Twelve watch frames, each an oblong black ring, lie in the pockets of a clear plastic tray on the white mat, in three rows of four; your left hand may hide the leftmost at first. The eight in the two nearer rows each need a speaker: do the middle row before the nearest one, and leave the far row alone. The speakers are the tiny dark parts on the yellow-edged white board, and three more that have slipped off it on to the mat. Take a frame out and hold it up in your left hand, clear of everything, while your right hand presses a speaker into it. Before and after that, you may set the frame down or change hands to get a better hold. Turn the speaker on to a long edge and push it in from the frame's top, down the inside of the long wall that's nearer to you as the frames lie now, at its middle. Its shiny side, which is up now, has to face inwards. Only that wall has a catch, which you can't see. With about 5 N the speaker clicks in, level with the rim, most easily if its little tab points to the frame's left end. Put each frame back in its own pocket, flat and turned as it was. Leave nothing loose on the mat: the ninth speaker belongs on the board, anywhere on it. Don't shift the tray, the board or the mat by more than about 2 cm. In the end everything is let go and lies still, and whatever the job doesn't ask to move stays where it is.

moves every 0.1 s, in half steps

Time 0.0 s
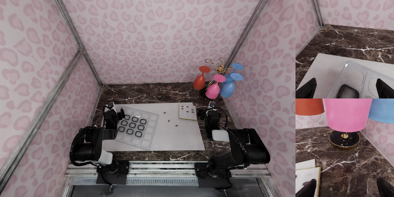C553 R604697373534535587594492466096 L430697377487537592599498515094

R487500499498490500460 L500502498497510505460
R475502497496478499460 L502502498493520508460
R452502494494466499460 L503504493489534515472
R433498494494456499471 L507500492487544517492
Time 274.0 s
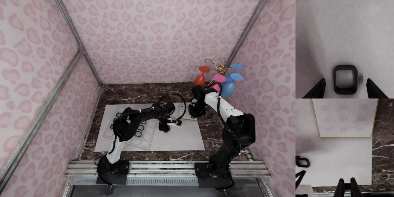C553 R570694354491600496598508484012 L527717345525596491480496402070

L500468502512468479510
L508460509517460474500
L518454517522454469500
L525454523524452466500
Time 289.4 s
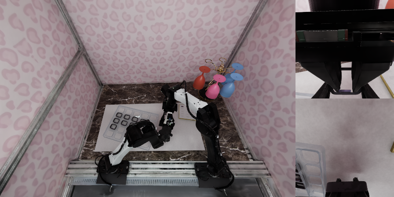C553 R528702366488599494598511484020 L529698367517502598598513483047

R508492488 L504494499
R508492488 L504494499
R507482486 L504494499
R507472484504500497500 L504494499
R505454485508500500500 L504494499
R505438487511500502500 L504496499
R503444487511500502500
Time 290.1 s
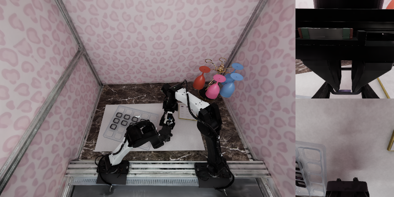C553 R529699366488599497598511484020 L529695367518499598598509483047

R501454485507500503500 L500510500497500507490
R499464486 L498520498494500511490
R499468486 L496522499494500511490
R499468486 L496522499494500511490
R499468486 L498522498494500511490
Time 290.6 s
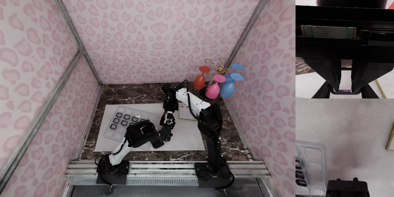C553 R529698366488599498598511484020 L530694367518498598598508482047

R499468486 L496522499494500511490
R500472490 L496524501494500511490
R500480492 L494528501495500513490
R500488492 L491532504493498514490
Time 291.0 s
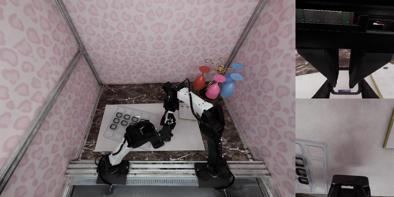C553 R530695366487599501598513485020 L531693366519498598598508481047

R498496492 L489530504494496511490
R498498490 L489524504496496509490
R498498492 L489516504497496505490
R499498494 L491512504
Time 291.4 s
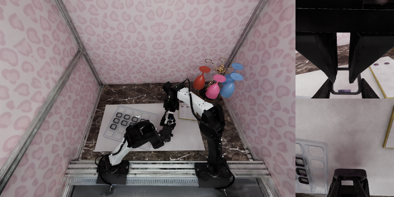C553 R530694366487599500598513484020 L531696366520501598597511480047

R499498494 L493510504
L495506503
L495504503
L495504503
L496504503
L496504501
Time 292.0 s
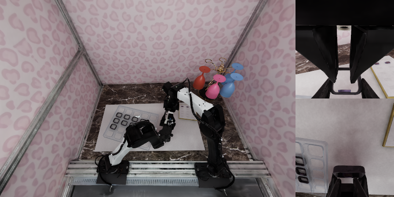C553 R530694366488599500598512484020 L530696366519501598597512481047

L498504500
L498504500
L500504500
hold
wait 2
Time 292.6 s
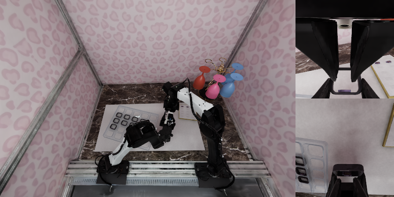C553 R530694366488599500598512484020 L530697366519502598597512481047

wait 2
R508488507500500500509 L500504500
R517476511500500500509 L500510500
R546478507500500500507 L500518500
R569486500 L500520500
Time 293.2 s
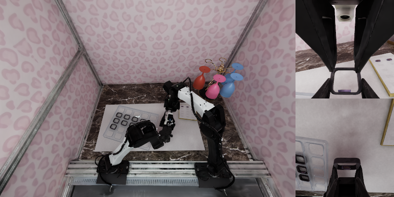C553 R532692365487599500598512484026 L530700366519502598597513481047

R567496496 L502512500
R570506493 L502510502
R568514492502494502500 L504508501
R551518491502494500500 L504506501
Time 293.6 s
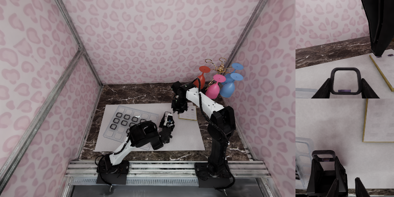C553 R542692362488599498598511482026 L529703366519503598597514481047

R559514498514490499500 L504502491493500495490
R564512503526486499500 L502496481482502493490
R554512503524486497500 L503492483483502495490
R560508514534484495500 L501488465473502496490
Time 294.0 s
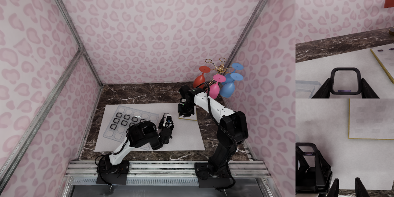C553 R552693357488599503598513487026 L528706365518510598597512481047

R560510524543482493500 L503492446464502495490
R570518514547478488500 L497506429453502500490
R572510520552478487500 L492516424449502500490
R560502532557476488500 L483532428450500504490
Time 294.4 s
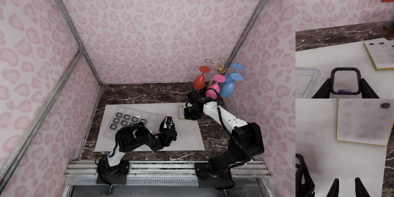C553 R562696353489597520599512497026 L529704356521527594597503478047

R551502536555478489500 L477546431455500507490
R535500540545482489500 L480542445465500507490
R527498539541484489500 L485538458477500505507
R520496539537486490500 L492526471486500503500
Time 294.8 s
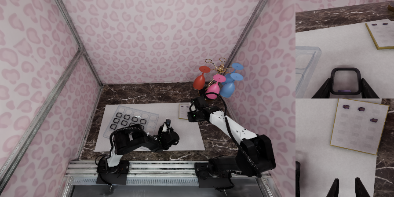C553 R567697354489592537599509508026 L526711348519543588597503478048

R523498532533488491500 L495518478494502499500
R521494530531492491500 L498518480
R517494531527494492500 L498518482
R516494529525494493500 L501518487
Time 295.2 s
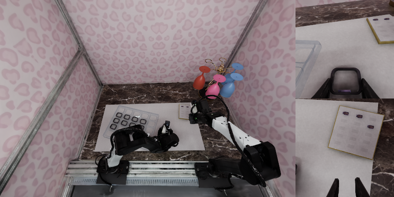C553 R569697354488588546599506514026 L525714347519545587597502478048

R516494529525494493500 L502516491
R518496527525494493500 L503518493
R517494525525494493500 L505516493
R514492526521496494500 L505510493
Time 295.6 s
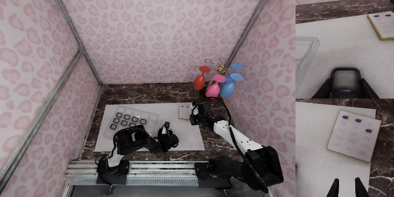C553 R570697354488584552598503517026 L525717346519545587597502478048

R512492526517498494500 L503504493
R510492527513500495500 L503500493
R509496523509500494500 L503500493
R510498520507502494500 L503500493
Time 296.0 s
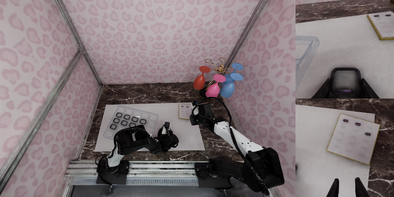C553 R570696355488583555598502519026 L526717346519544588598502478048

R510498520507502494500 L503500493
R508498517505502497500 L503500493
R507502513 L501500494
R503504505
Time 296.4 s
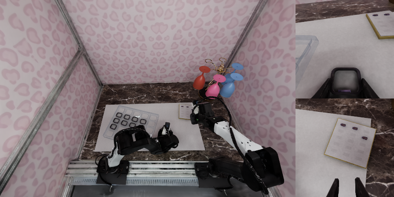C553 R572696357489581558598500518027 L526717346520545587597502477048

R500504502
hold
hold
hold
L500498502500500500514
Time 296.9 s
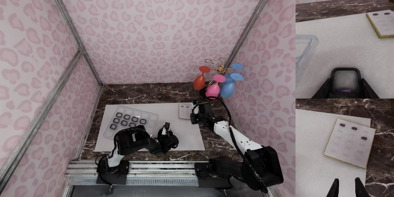C553 R572696358490581558598500518027 L526718345520545587597502477050

L502498500500500500510
L500498502500500500505
L500498500
hold
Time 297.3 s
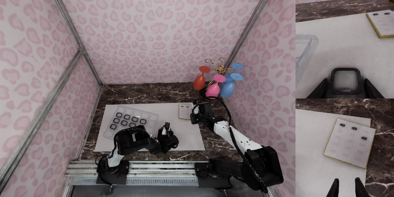C553 R572696358490581558598500518027 L526718345520545587597502477057

hold
hold
L500488502500498500510
L500478502500500500510
L502474502497508505514
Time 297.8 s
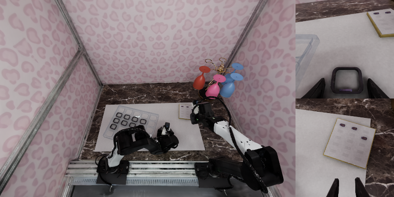C553 R572696358490581558598500518027 L525717345519546587597503477069

L506470501495518507509
L506474501491530514505
L502484500488540521500
L500490502487544527500
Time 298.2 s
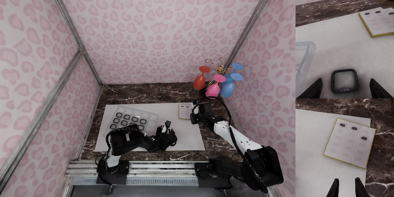C553 R572696358490581558598500518027 L526713345528551581593506464075

L504492499487548527500
L507492494487552527500
L505494493485554528500
L505494493486554530500
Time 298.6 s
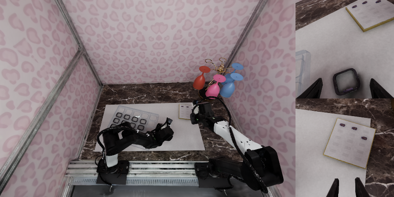C553 R572696358490581558598500518027 L526712346538560570582513444075

L505494495486554530500
L509494496485554528500
L514488499486554523500
L516482501488554521500
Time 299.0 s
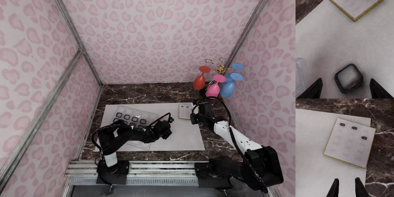C553 R572696357490581557598500518027 L525713346543572555565517426075

L516484501488556521500
L515484501486556523500
L513486501486556523500
L510492498486556523500
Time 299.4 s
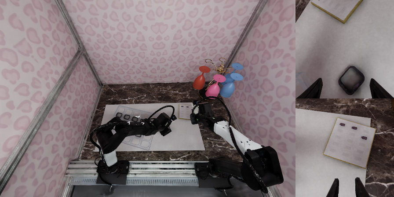C553 R572696357490581557598500518027 L527709348547579540545518412075

L505504493485556526500
L500518490481556528500
L498524488479554529500
L495524487479554529500
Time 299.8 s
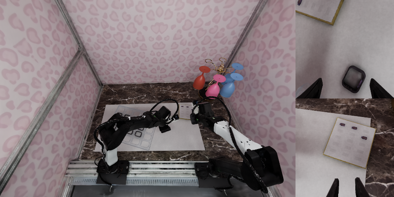C553 R572696357490581557598500518027 L528709350544587523521515403075

L494522483481554526500
L492520481481554526500
L492518481479554527500
L490516482481550524500
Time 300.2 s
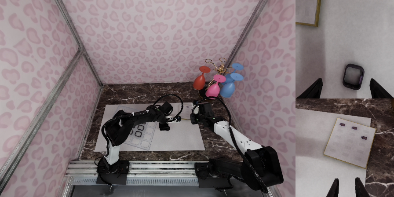C553 R572696357490581557598500518027 L529710349537593508496510401075

L488516482480546523500
L483526477481532518500
L483532479482522514500
L486534481486512509500
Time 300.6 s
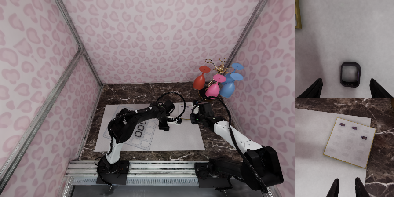C553 R572696357490581557598500518027 L527712348529596498481503402075

L491528488489508506500
L497522495491504504500
L497524495490504502500
L499526496490504502500
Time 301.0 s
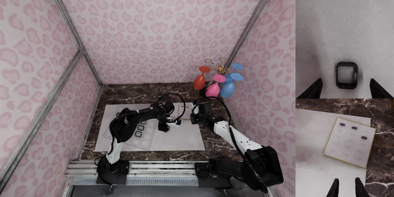C553 R572696357490581557598500518027 L526715347526596496480501402075

L499524496490502502500
L500518498492502502500
L502512498492502500500
L502508500494502499500
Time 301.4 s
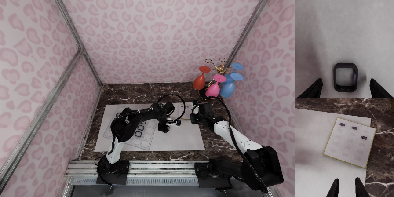C553 R572696357490581557598500518027 L526716346525597494480500402075

L502508500494502499500
L502508500494502499500
L502508500494502499500
L502508500494502499500
L502504498
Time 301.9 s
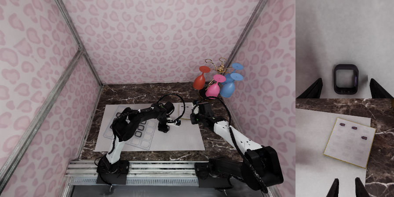C553 R572696357490581557598500518027 L526717347525596492479497402075

hold
hold
hold
hold
